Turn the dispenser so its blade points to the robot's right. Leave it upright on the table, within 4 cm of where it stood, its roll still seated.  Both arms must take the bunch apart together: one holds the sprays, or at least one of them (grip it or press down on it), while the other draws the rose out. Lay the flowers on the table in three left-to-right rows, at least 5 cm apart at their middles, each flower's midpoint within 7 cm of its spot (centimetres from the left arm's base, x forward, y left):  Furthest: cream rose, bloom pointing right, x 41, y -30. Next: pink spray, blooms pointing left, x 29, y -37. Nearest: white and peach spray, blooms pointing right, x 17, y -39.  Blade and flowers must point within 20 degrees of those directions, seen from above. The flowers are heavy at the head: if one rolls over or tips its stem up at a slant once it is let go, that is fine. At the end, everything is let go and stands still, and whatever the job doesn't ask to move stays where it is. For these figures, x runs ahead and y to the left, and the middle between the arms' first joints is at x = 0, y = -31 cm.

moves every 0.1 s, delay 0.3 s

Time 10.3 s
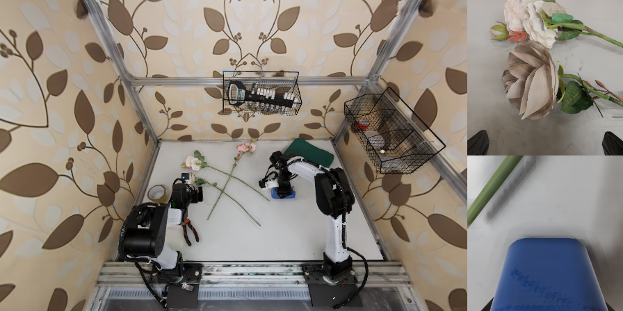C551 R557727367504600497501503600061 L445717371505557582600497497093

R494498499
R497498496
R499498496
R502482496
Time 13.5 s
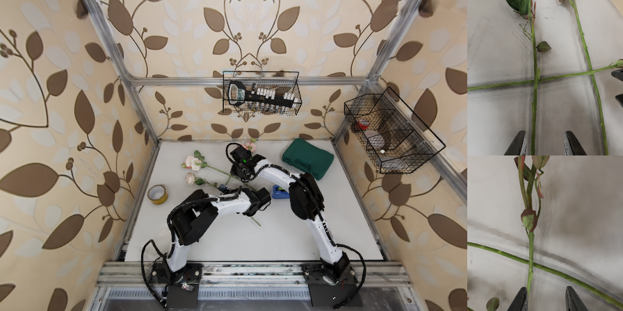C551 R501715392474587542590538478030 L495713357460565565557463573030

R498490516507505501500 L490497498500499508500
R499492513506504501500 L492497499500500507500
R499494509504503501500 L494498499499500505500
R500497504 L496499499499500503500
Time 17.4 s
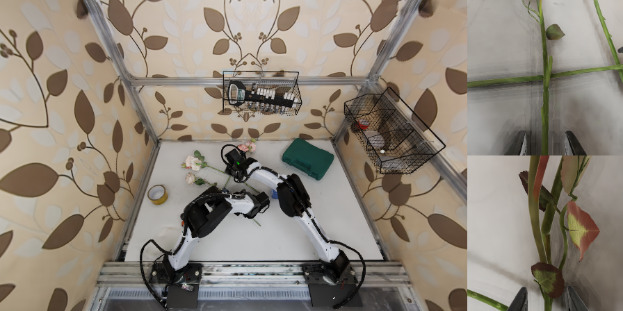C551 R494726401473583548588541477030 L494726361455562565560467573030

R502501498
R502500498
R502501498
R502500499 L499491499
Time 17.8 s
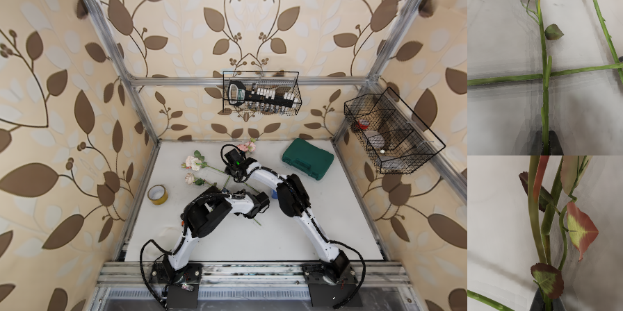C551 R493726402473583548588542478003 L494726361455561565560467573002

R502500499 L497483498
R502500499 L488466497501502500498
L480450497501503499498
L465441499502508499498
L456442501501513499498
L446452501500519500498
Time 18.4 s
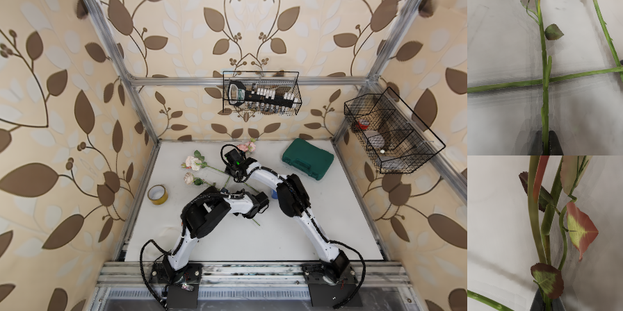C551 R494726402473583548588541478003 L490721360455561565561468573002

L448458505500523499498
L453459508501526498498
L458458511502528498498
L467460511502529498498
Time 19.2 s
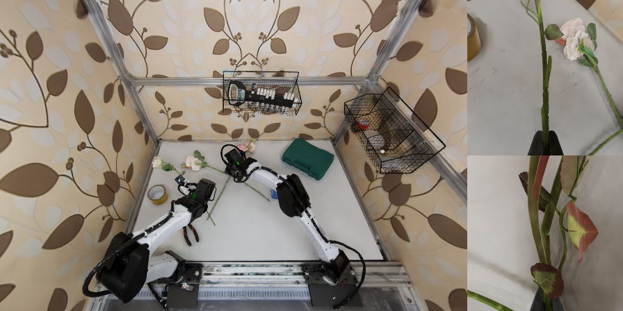C551 R494726402473583548588541478003 L449696358473564572576468556002

R502479495 L505483507504517498498
R503466492500497500498 L509484506505513498498
R501454492500496501498 L511484506506510498499
R498450496502496503498 L510484506506507498499
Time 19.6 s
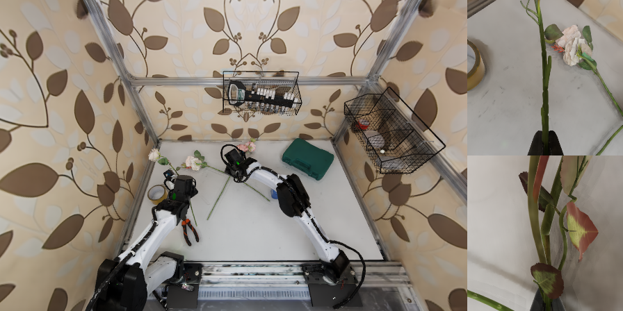C551 R494726401474584548589540478003 L442693358483566574584470546002

R495449500504496505498 L509484506507506497499
R492457504505496506498 L508484507507504497498
R490464505505497507498 L507483507507504497498
R489469506505497507498 L506485507507503498499
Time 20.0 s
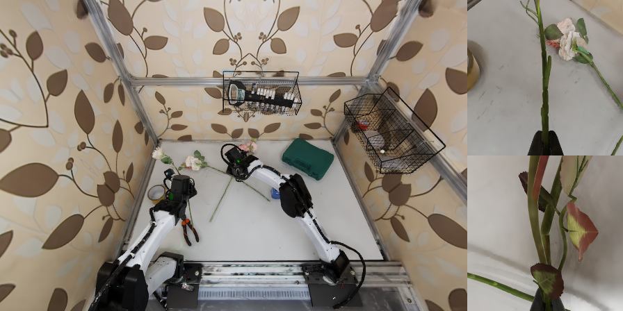C551 R497721397478587544591535478003 L443693358487567573586471541002

R489471507505497507498 L504487507506502498499
R488471507505497507498 L503490506505501499499
R488470508506498508498 L501494504
R489473507505498507498 L500496502
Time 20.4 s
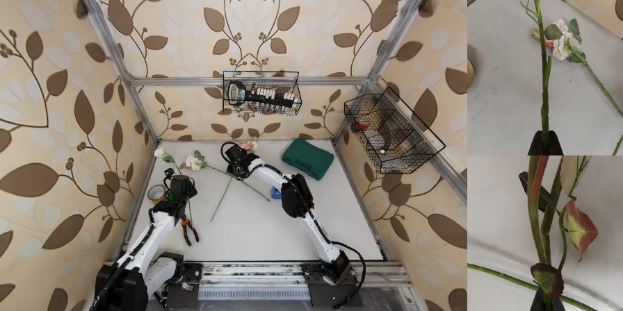C551 R497719397478587543592534478003 L445691359491564576587468538002

R492479506504499506498 L500498501
R494488505503499504498
R497496503
R500502502
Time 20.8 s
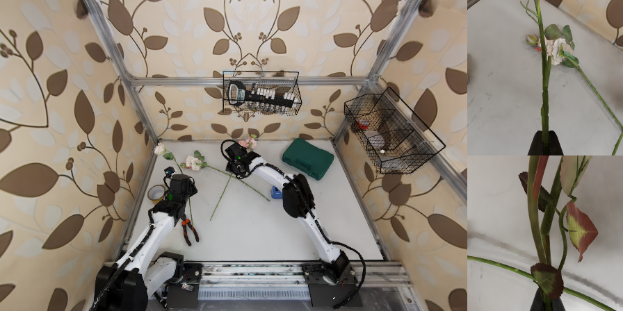C551 R495712398473585545590539481003 L445689360492562578587466536002

R501503501
R502503501
R502504500
R502504500
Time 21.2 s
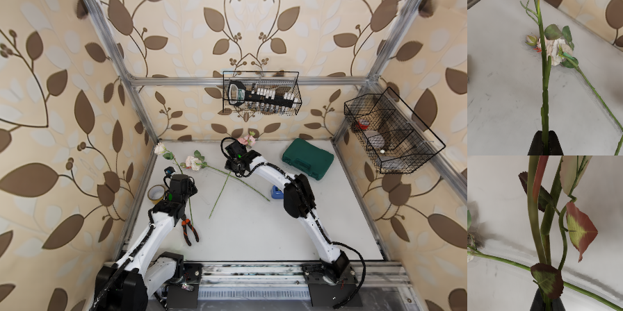C551 R494711399471583547589541483003 L445689360492562578587466536002

R502504500
R502504500
R502504500
R502504500
R502504500
R502504500
R502504499
R501504499
R501504499
R501503500
R501502500
R503501493500495499498
R505500487500490499498
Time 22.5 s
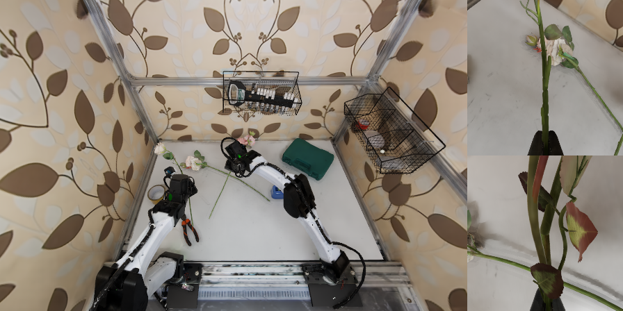C551 R494711399471583547589541483003 L445689360492562578587466536002

R509496476500481500498
R507482472502473503498
R506472471504468506498
R503469471505465507498
R502474469505463507498
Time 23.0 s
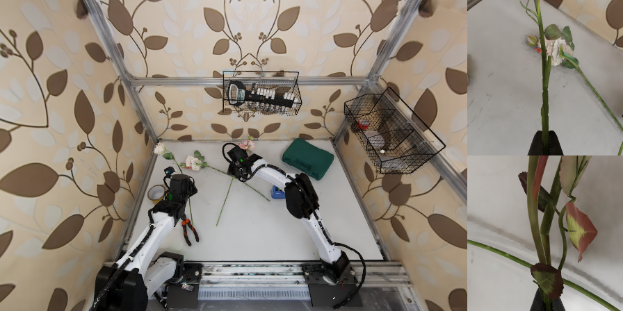C551 R499717390470588538593535493003 L445689360491562578587466536002

R502482466503462506498
R504488465502461505498
R504489464502461504498
R507491462501461504498
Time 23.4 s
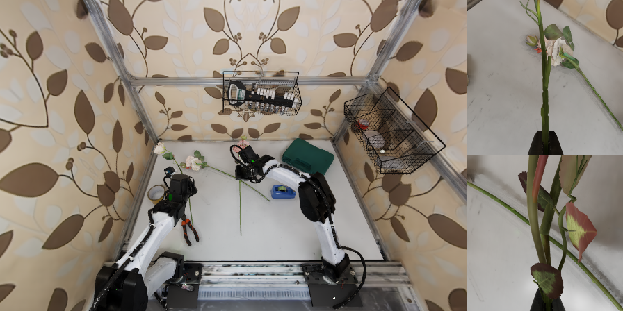C551 R503711381456586527589539523003 L445689360491562578587466536002

R509491459500460503498
R510493459499460503498
R511495459498460503498
R512497459498460503498
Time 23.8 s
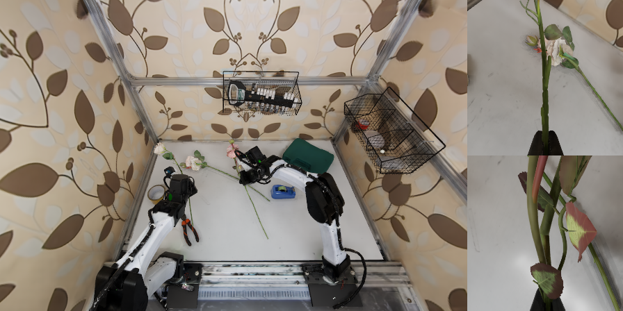C551 R506710373448585512575539553003 L445689360491562578587466536002

R512498460497461504498
R512499462497461504498
R512501465496461504498
R512506466495461504498
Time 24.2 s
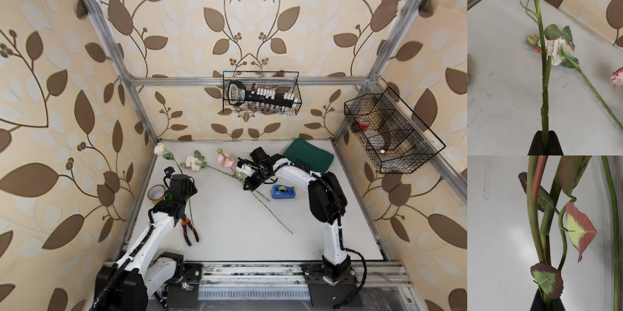C551 R511711363448585493552539576003 L445689360491562578587466537002

R514512464493461502498
R515516463492462501498
R515516463492462501498
R510522470492468501498
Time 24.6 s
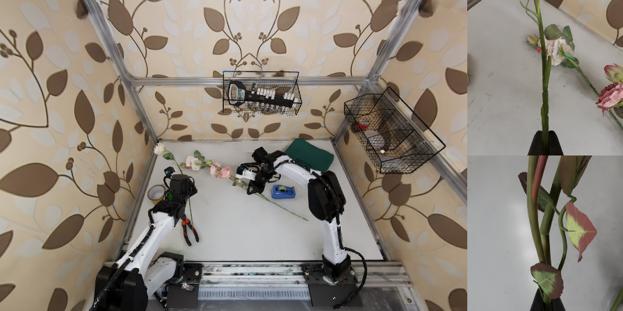C551 R515712357453585477521536591003 L445689360491562578587466537002

R508529477492473499498
R505529482492482499498
R503526484492489498498
R501517485493494499498
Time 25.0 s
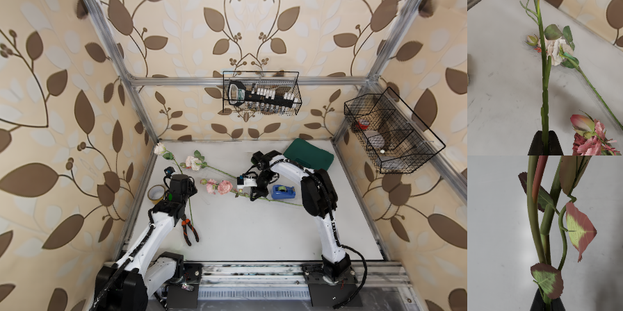C551 R519717352461585464494537593003 L445689360491562578587466537002

R500513486493497499498
R500512486492498499498
R500513485492499498498
R501512484491499498498
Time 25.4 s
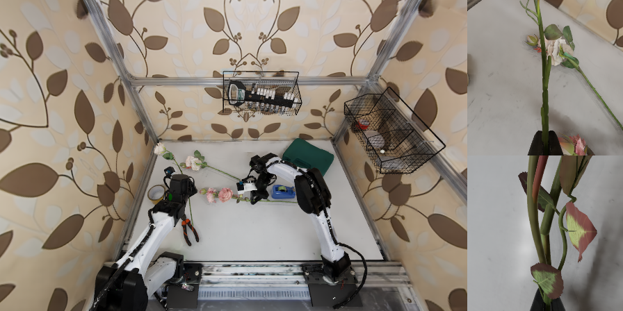C551 R519723351465585460483536592003 L445689360491562578587466537002

R501510484491500498498
R500509484491500498498
R500509484491500498498
R500508485491500498498
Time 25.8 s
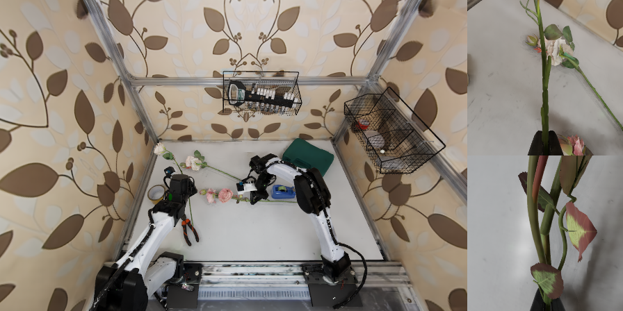C551 R520724351466585460482536592003 L445689360491562578587466536002

R500507486491500498498
R500504488492500499498
R500503489493501500498
R500503489493501500498
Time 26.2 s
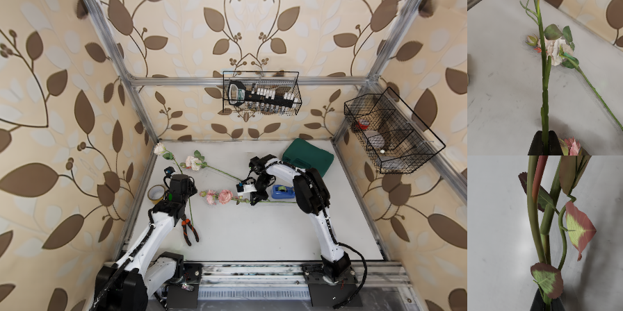C551 R520726350467585459482538591003 L445689360491562578587466536002

R500503493496500500498
R500503498499500500498
R500503499499500500523
R500503499499500500523
R500503499500500499517
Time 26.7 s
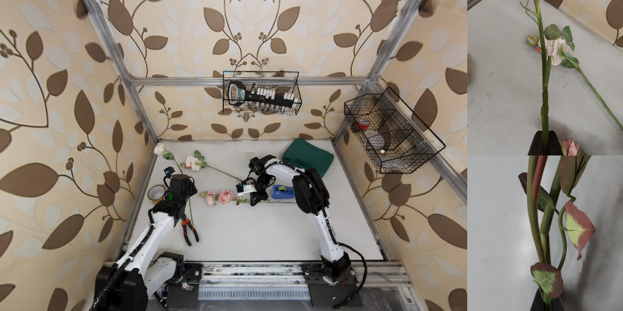C551 R520726350467585458482538591003 L445689360491562578587466537002

hold
R501500502
R502500502
R504486503
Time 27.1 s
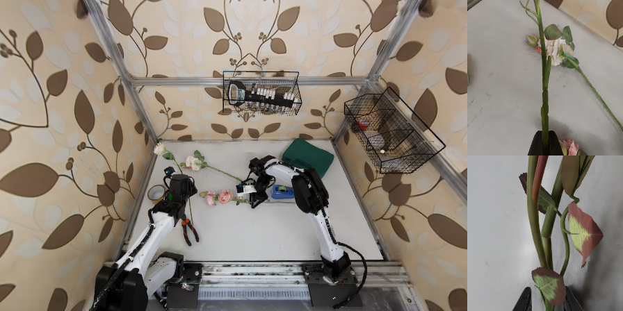C551 R519726349466583456482540590024 L445689360491562578587466537002

R505472504
R507456506
R507442509
R502441522507505502500
R500445532509510503500
R483453545516518505500
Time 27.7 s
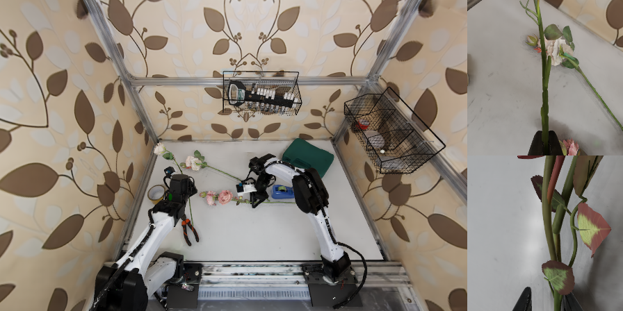C551 R520723349468583455483542589024 L445689360491562578587466537002

R468459556521524506500
R453466562526527506500
R441465568532528507500
R433470570537528508500
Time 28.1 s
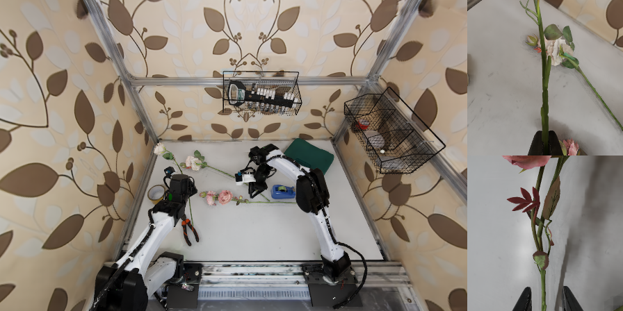C551 R516712359462586467492533594024 L445689360491562578587466537002

R432478571540529507500
R432488572545528507500
R432495573548526507500
R439500567547523506500
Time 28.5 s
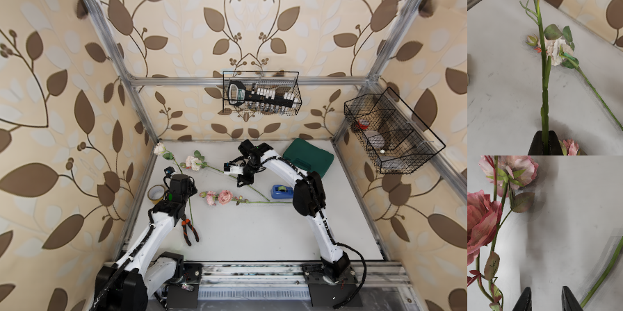C551 R500708371456590495509509599024 L445689360491562578587466537002

R448500562544520505500
R461493555538517505505
R468482550535514506505
R476468545530511508500
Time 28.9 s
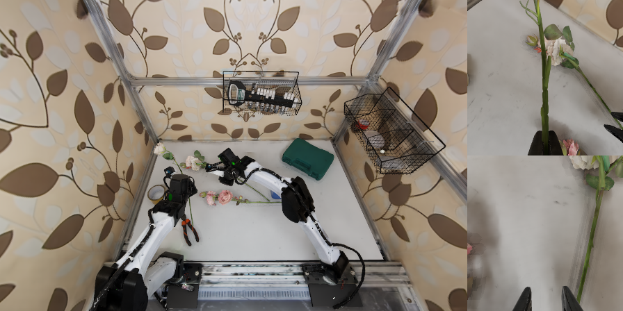C551 R477716383459582539524469592024 L445689360491562578587466537002

R480460539526509508500
R486459532520507509500
R490461526515505508500
R493466520512504508500
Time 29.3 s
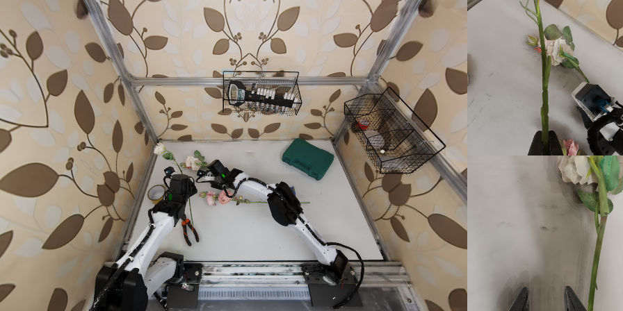C551 R470723390464573558529450582028 L445689360491562578587466537002

R494468518510504507500
R494469518510504507500
R494470517509503507500
R494473515508503507500
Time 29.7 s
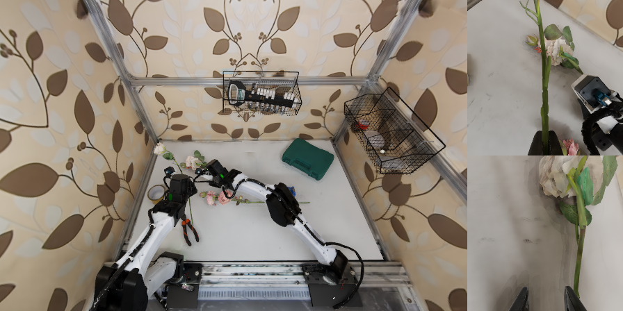C551 R469721392464570562530446578028 L445689360491562578587466537002

R496481511506502505500
R499489507503501503500
R501494504
R501496502
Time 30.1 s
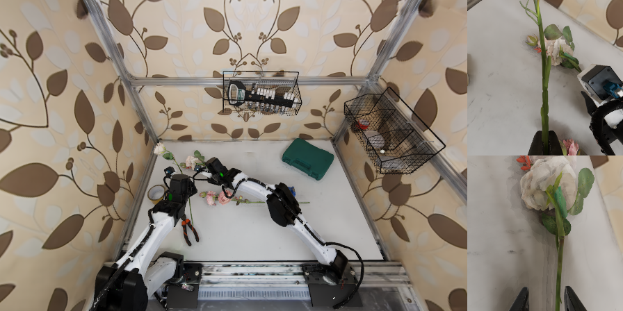C551 R467715396463564567535442574028 L445689360491562578587466537002

R500498501
R500498500
hold
hold
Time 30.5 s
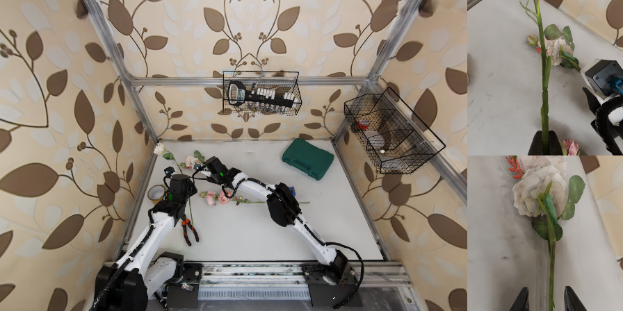C551 R467714396462562568535442573028 L445689360491562578587466537002

hold
R503510509500501500500
R505520520
R506526525
R508534523499501500500
R506534514
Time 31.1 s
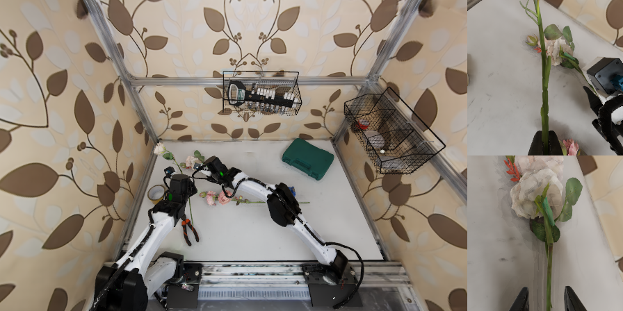C551 R467713398462561569537441572028 L445689360491562578587466537002

R501527509
R496516505
R494509502
R495507500
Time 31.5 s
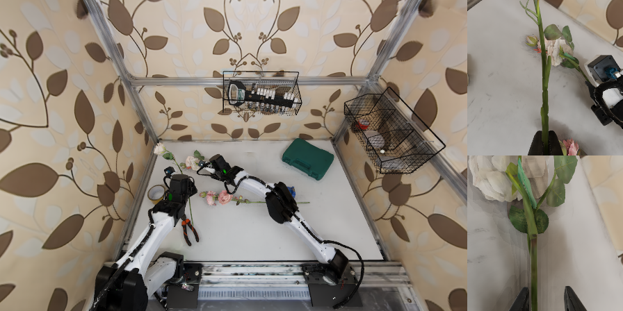C551 R472722406465562570538441571028 L445689360491562578587466537002

R496506500
R497507499
R498509499
R498510499
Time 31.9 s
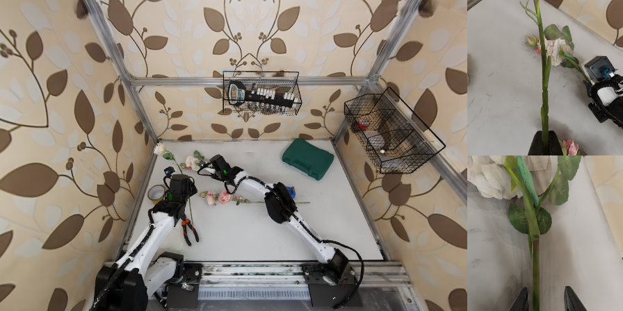C551 R470722407464561571538441571028 L445689360491562578587466537002

R498510498
R499509498
R500503499
hold
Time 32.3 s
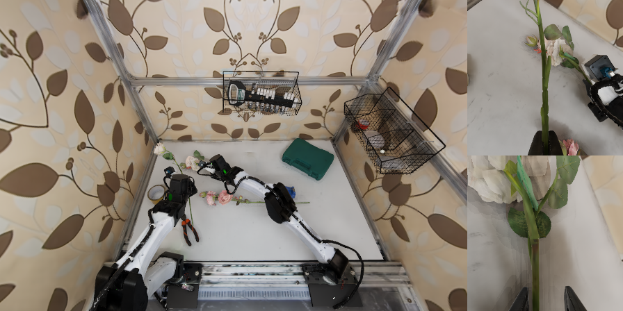C551 R470724407463561570538441571028 L445689360491562578587466537002

R500497501
R500498500
R500498500
R500498500
hold
hold
R500498500
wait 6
R500499500500500500471
R500498500500500500471
R500499500500500500488
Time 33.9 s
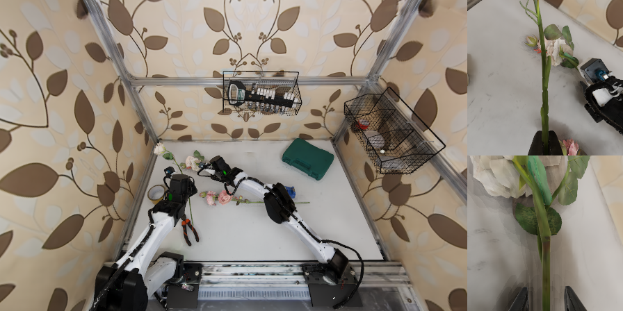C551 R470725407463562570538441572028 L445689360491562578587466537002

hold
hold
hold
R500493500
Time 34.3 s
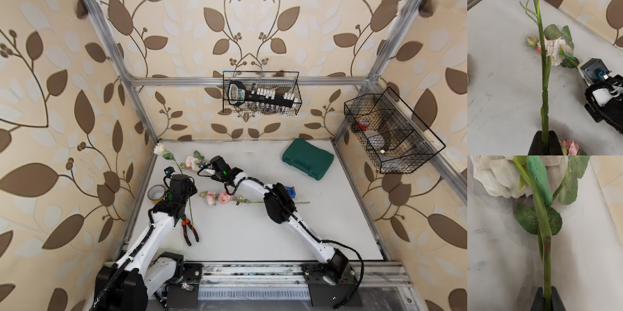C551 R470725407463562570538441572003 L445689360491562578587466537002

R500488500
R502477499
R503466498
R510454493
R517441487
R519438486503500502497
R516439489504500503497
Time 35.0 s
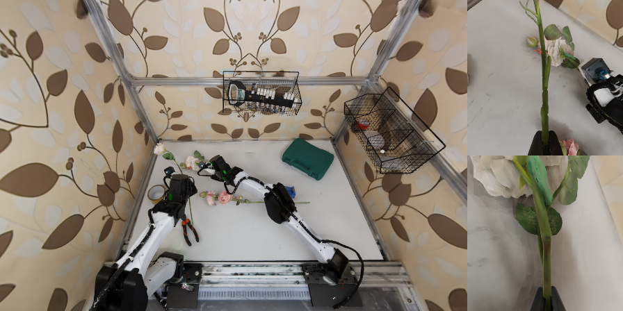C551 R471723406464564568536442573003 L445689360491562578587466537002

R510454493504500504497
R508471496502500503497
R506486497
R503491499
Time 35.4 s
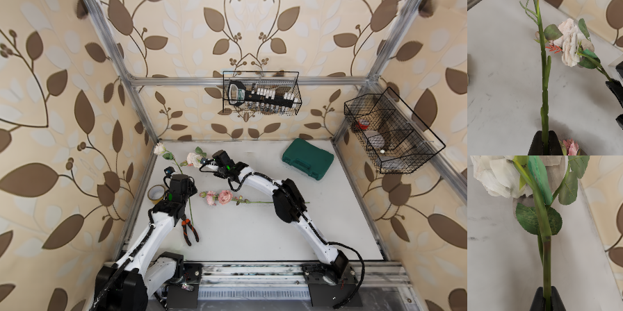C551 R476707401464563569536441572003 L445689360491562578587466537002

R502490499
R501487499
R500487499
R500487499
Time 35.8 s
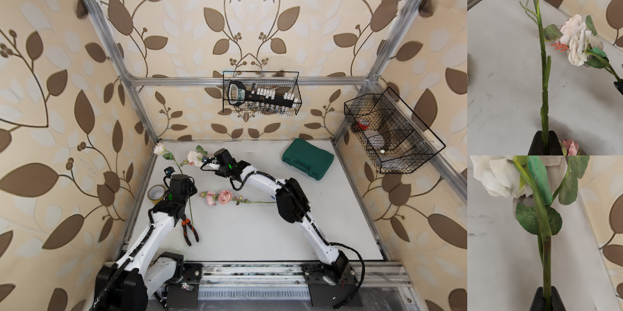C551 R477707401464563569536442573003 L445689360491562578587466537002

R500486500502500502497
R500487500
R499491501
R499496501
